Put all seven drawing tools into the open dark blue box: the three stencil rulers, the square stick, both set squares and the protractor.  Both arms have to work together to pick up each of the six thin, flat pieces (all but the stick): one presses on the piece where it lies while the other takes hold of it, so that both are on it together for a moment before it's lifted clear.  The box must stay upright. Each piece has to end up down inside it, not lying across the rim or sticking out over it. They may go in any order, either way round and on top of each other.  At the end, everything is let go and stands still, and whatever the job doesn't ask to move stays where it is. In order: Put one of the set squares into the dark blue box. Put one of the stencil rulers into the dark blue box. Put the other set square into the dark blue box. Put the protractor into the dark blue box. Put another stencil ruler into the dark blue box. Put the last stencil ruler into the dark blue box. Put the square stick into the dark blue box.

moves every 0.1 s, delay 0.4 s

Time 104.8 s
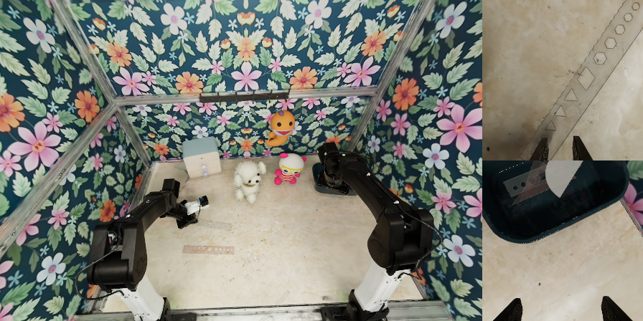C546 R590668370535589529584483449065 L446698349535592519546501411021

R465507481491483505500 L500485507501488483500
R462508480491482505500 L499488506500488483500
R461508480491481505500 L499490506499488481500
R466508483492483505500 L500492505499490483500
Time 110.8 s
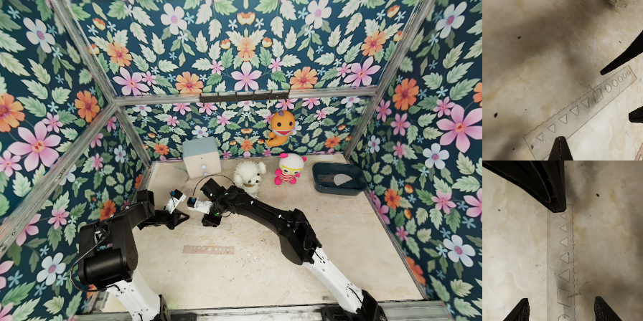C546 R458696349449586506515502599054 L438696351565567535571462440000

R502499501
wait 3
R502507499 L500507501
R503514499 L499515502
R503514499 L499515501
R501509501 L500520500
R498503503503500503500 L500525497
R498505503503500503500 L501527496497499499500
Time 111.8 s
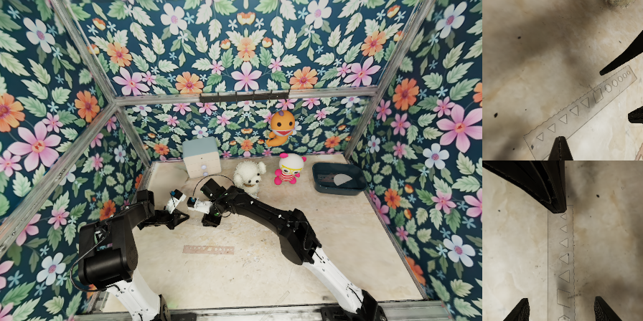C546 R458697348449586506515502599054 L438696352565567535571463440000

R498501502503500502500 L501524494496499499500
R497496503503501503500 L501522495497499499500
R499499502 L501520496497499499500
R500502502 L502523494496499498500
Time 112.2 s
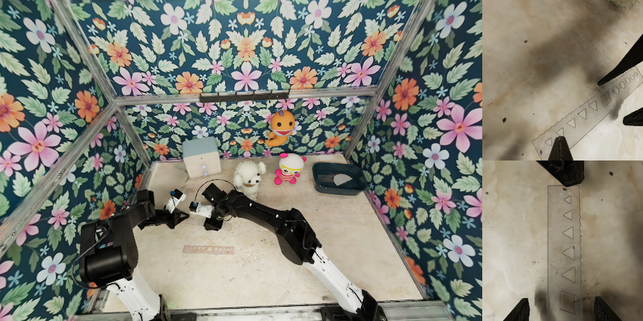C546 R459704347451587505515503599054 L438698353565567537571465439000

R501503501 L502522493495499498500
R503505499 L502519493495499498500
R504508498 L502517494496499498500
R505508498 L502515493496499498500
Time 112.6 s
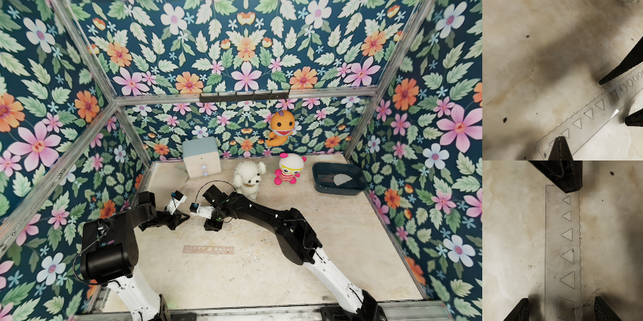C546 R458705348449585506515502599054 L438701354564567538571466439000

R506507498 L502516493495499498500
R506507497498501497500 L503515492495499498500
R506508497498501497500 L503515492495499498500
R506507497498501497500 L503515492495499498500
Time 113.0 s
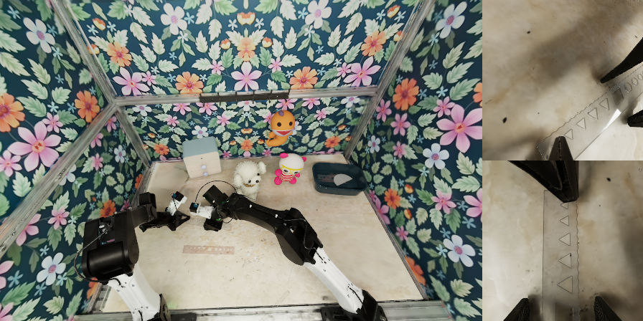C546 R457705349447584508515500599054 L437702354564567538571466439000

R507507497498501497500 L503514492495499498500
R506507497498501497500 L502512494495500498500
R506507497498501497500 L502509495496500499500
R506507497498501497500 L502509495496500499500
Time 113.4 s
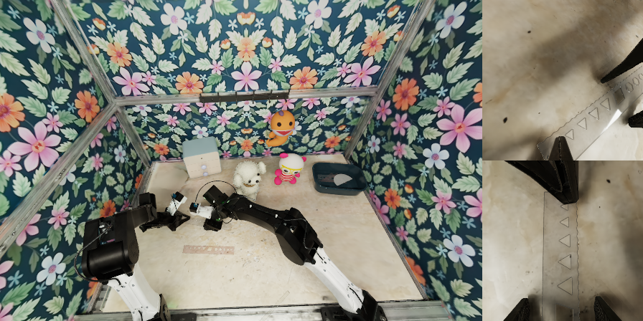C546 R457705349446584508515500599054 L437703354564567538572466439000

R506507497499501497500 L501509495496500501500
R506507497499500497500 L500509495496500501500
R505506497499500497500 L500509495496500501500
R505506499 L501509495496500501500
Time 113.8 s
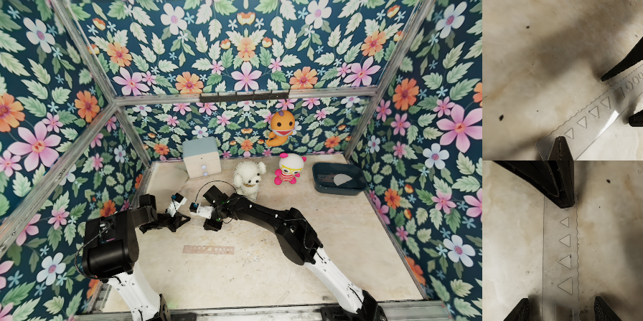C546 R457705349446584508515500599054 L438704353566565538571464440000

R504506498 L501509495496500502500
R504506498499500498460 L501509495496500502500
R504505497499500498460 L500509495496500502500
R503506498499500498465 L500509495496500502500
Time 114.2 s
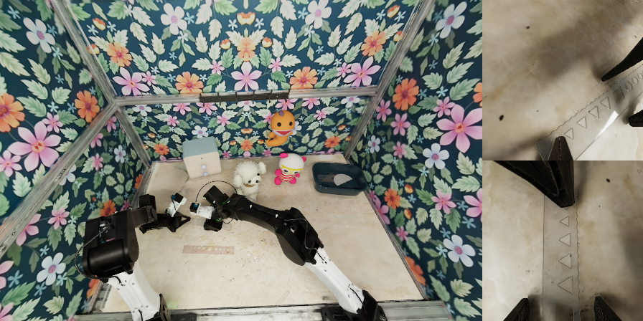C546 R457705349446584508515500599054 L438704353566565538571463440000

R502506498499500498471 L500509495496500502500
R502505498499500498471 L499508496497500502500
R502505499499500498471 L499508496497500502500
R503505499 L499508496497500502500
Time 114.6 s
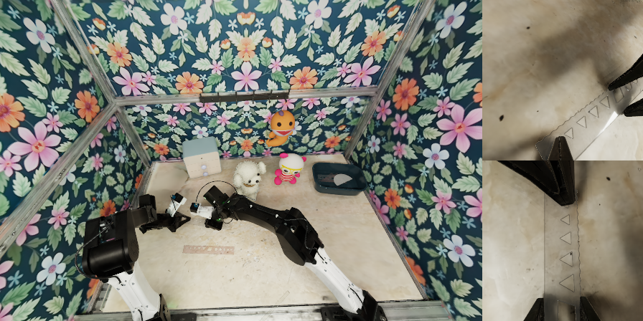C546 R458705348446584508515500599030 L438704353566565538571463440000

R503505499 L500508496497500502500
R502505499 L500508496497500502500
R502505499 L500508495496500502500
R502505499 L500508495496500502500
R502505499 L499508495496500502500
R502505498 L499508496497500502500
R502505499 L499508496497500502500
R502505499 L497494498499500503500
R502505499 L495479499500500503500
R502505499 L494472500501500503500
R504490499500500500490 L494470499502500503500
R505474499501501501490 L493468503506501503500
R506463498502501502490 L492469505507501502500
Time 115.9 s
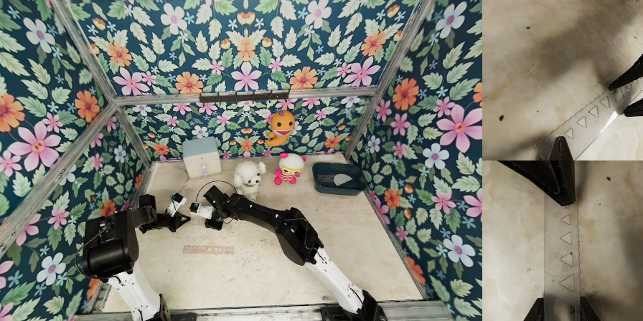C546 R458705348447584508515500599030 L438704353566565538571463440000

R512451498504501504490 L490470501508500503500
R514438501506501507490 L489469496510500503500
R512427506509501511490 L489468493511499503500
R513424512512501514490 L497476481510498503500
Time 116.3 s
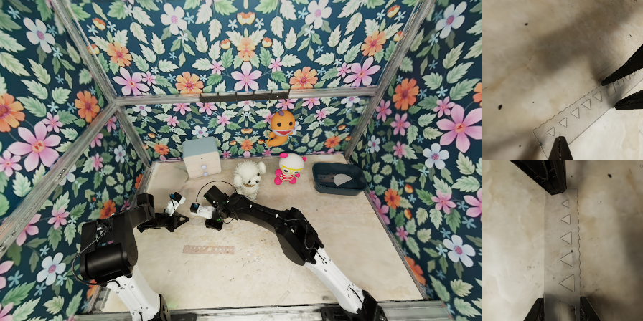C546 R459705348448585507515501599030 L437701351565567536572462442000

R500428517514501517490 L501483484507499502500
R501428517516501519490 L506488479507497501500
R503428517517500520490 L505488479508495501500
R498433516516500520490 L504488482508495501500
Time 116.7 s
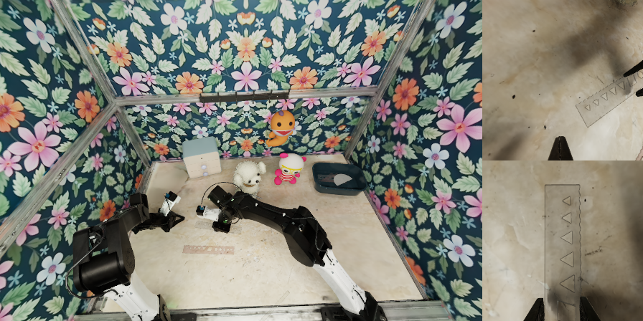C546 R470702343458591503517504598030 L433696349562567540574466442000

R498429521518500521490 L504487482507495501500
R486433523518499521490 L500487495507497501500
R494435519517499520490 L503491484504496500500
R499433518518500520490 L505493477503495500500
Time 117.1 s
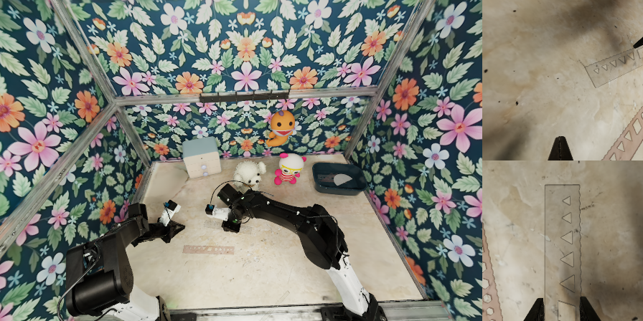C546 R481697341461592504520504598030 L437696338561567542576466445000

R498437517517500519490 L505493480503495500500
R502434518518500519490 L506494478501495499500
R505436518518500519490 L507496477498495498500
R507441515516500517490 L507498476497496497500
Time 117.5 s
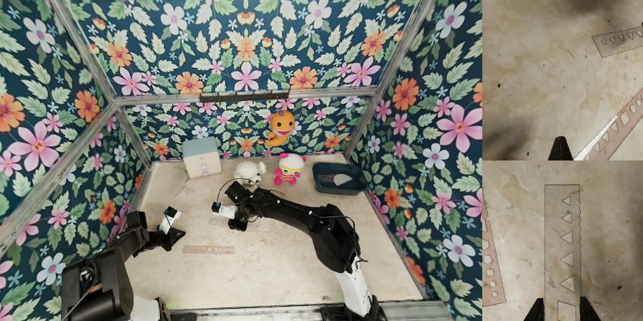C546 R487693341460591507521501598030 L439696332559567545578466448000

R510442515516500517490 L504495485499498498500
R512443513516500516490 L501493496
R518446509515500514490 L500492501
R508448512515499515490 L500492502503500500500
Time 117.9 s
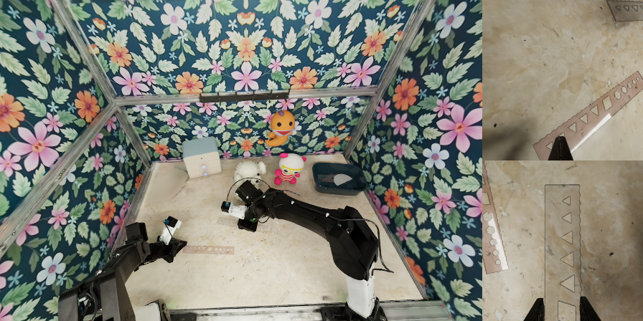C546 R497689340460591509523500597030 L442698322558568545580463453000

R509448514516499515490 L500492502504500500500
R513451514516499514490 L500492502504500500500
R521451513516499514490 L500493502503500500500
R511451515516499514490 L501495502
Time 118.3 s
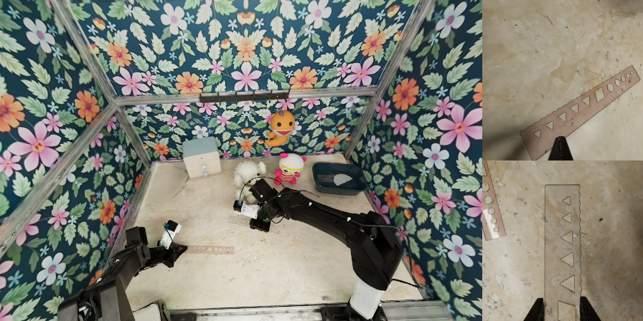C546 R508685339462592512526499597030 L443698319558568544580461455000

R511452517517498514490 L501497501
R513454518517498514490 L501497501
R521456517516498513490 L501497502
R513456519516498513490 L501497502
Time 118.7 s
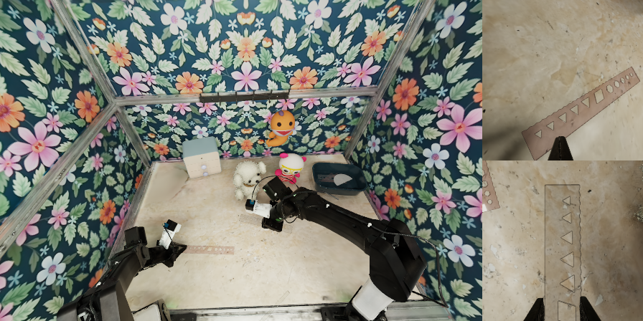C546 R520682338463592514528497596030 L442697320557568546581463455000

R511457521517497513490 L501497502
R514460522518497512490 L500498502
R521460523518497512490 L500498502
R514460524519498512490 L500499502
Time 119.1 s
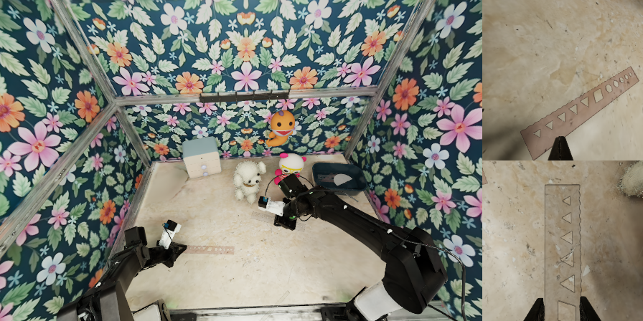C546 R532679340465592516531495595030 L442697320557568546581462455000

R512460527519497511490 L500499502
R514463530519496510490 L499499502
R519463534519497509490
R513463534520497509490
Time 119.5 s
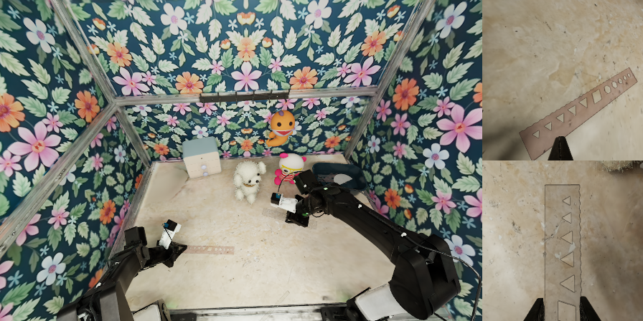C546 R543677342466592518534495594030 L443697320558567546580462454000

R511463537521496509490
R513465540521496509490
R520466545521497508490
R515466542521498507490
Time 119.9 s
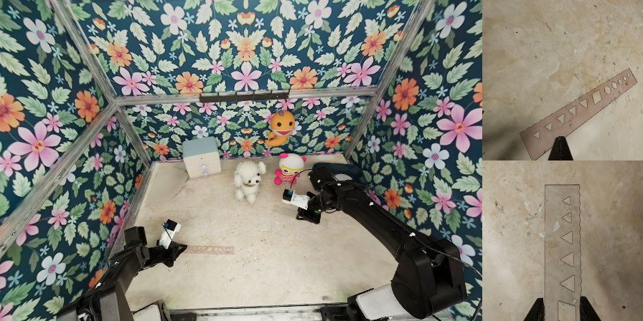C546 R553677345467592519536494593030 L442696320558567546580462454000

R514466543521497506490
R517465545522496506490
R522465550522497505490
R519466546522498505490
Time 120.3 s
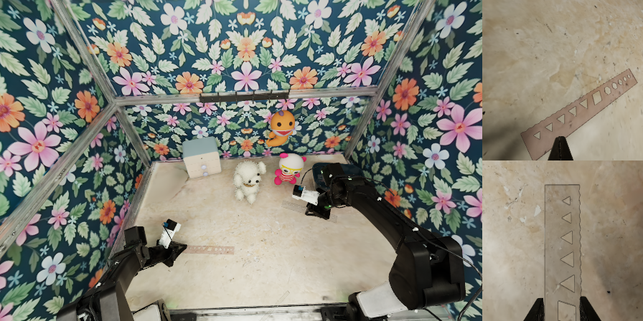C546 R563677349467592520538494592030 L442696320558567546581462454000

R517467546522497504490
R519467548523497504490
R526467553523498503490
R521467548523498503490
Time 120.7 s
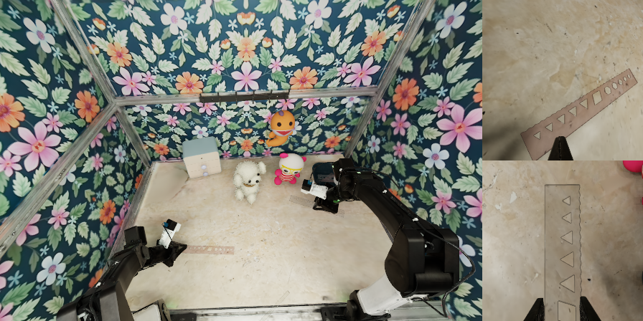C546 R572677356467592522540493591030 L442696320558567546580462454000

R519467549523498502490
R520467551523497502490
R527467557523498502490
R523467550522499501490
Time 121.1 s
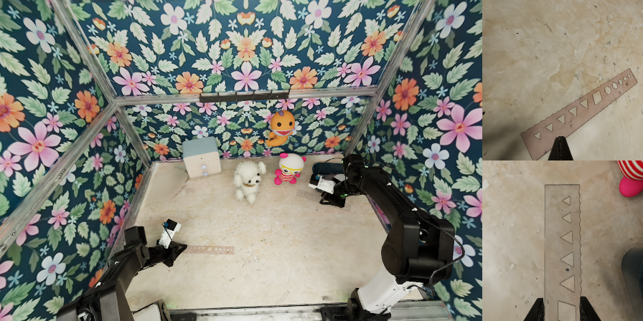C546 R581677363467591524542491590030 L442696320558567546580462454000

R522468549522499501490
R522467551522498500490
R527467558523498500490
R524468551522499500490
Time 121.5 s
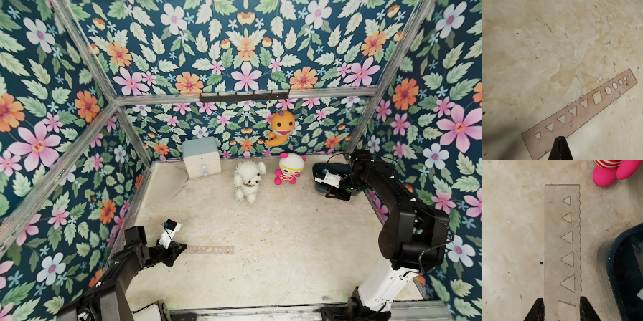C546 R589678371468591527543489589030 L442696320558567546580462454000

R523469549522499500490
R523468551522499500490
R527468557522499500490
R524468551522499500490
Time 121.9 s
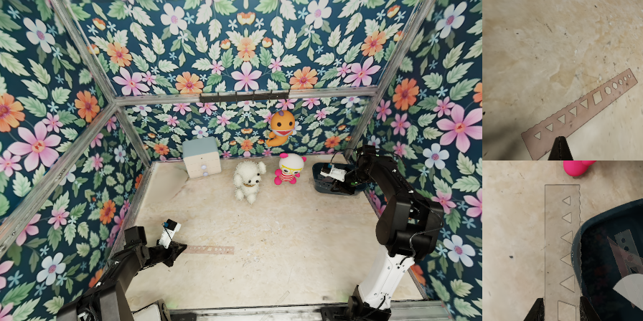C546 R597679380469590530545486588030 L442696320558567546580462454000

R519472543519499500490
R514474538518498500490
R513473539518498500490
R512474537517498501490
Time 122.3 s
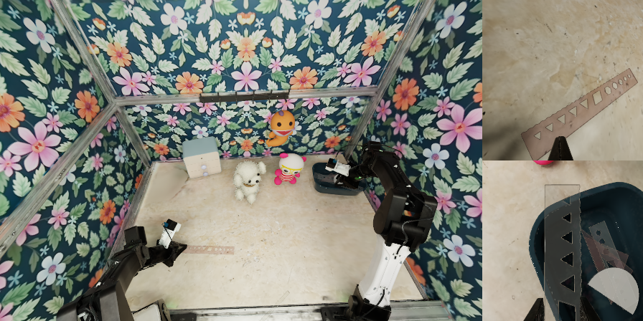C546 R604681388470589533547484587030 L442696320558567546580462454000

R512473534517499501490
R510471533518499500490
R508470531518498500490
R508469532518498500490
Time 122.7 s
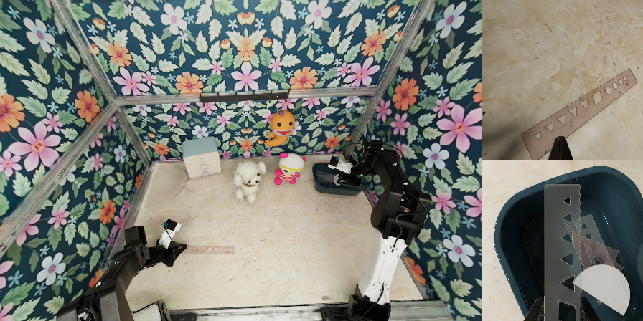C546 R609684393470590532548485587030 L442696320558567546580462454000

R508470533518498500490
R509471533518499500490
R507470531518499500490
R505468529518498500490
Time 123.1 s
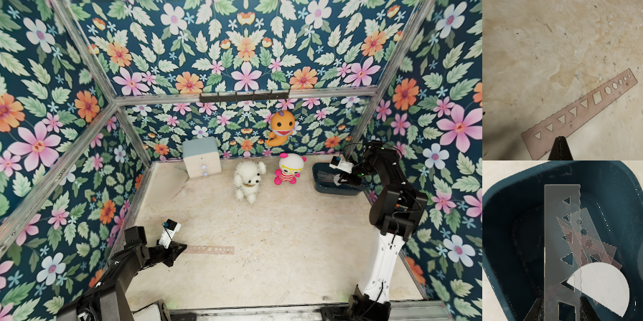C546 R611686395469590531549487586030 L442696320558567546580462454000

R504466528519498500490
R504465528519498499490
R504465528519498499490
R504465528519498499490
